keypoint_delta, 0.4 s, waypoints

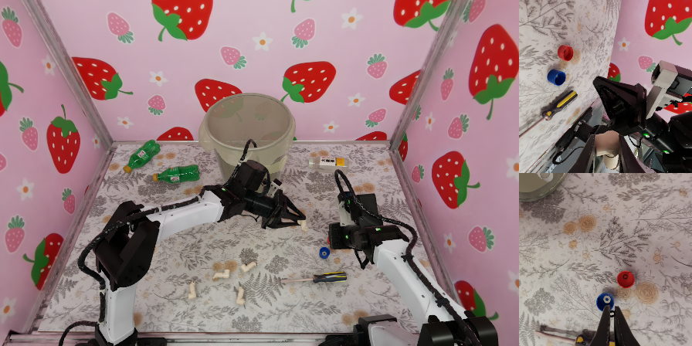R 208 772 419, -19 84 50, 98 16 10, 7. L 97 708 432, 90 41 -13, 43 -89 15, 22. Camera 875, -1 76 64, 100 1 0

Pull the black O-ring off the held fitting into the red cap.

R507564522515500506505492512 L500500500496509499504491502
